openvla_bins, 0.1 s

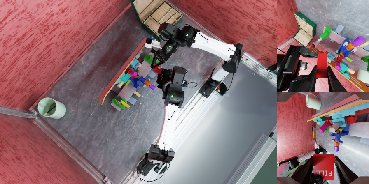R 84 -142 1099, -60 67 44, 31 -32 90, 49. L 116 -101 1083, -25 -52 82, -37 83 42, 22. Camera 1323, 0 -20 -98

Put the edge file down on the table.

128 128 128 128 128 128 23 128 129 129 127 128 129 0
